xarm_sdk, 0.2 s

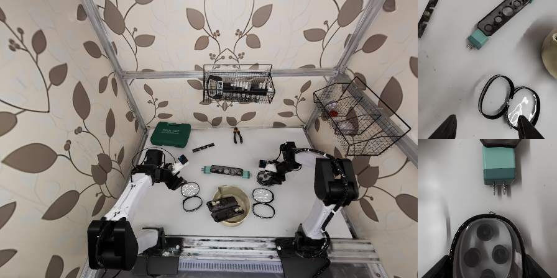R 328 -228 40, 7 48 -87, 99 -14 0, 72. L 266 218 150, 36 -48 -80, -79 -61 1, 62. Camera -145 48 887, 66 4 -75, 1 -100 -4
right.set_servo_cartesian([328.3, -228.0, 40.5, -179.8, -29.3, 81.7])
right.set_gripper_position(652)
left.set_servo_cartesian([266.2, 217.9, 150.2, 179.5, -37.2, -52.3])
left.set_gripper_position(566)

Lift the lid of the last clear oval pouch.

right.set_servo_cartesian([327.1, -227.9, 41.5, -177.1, -29.0, 80.4])
right.set_gripper_position(622)
left.set_servo_cartesian([266.3, 217.8, 150.2, 179.5, -37.2, -52.3])
left.set_gripper_position(575)
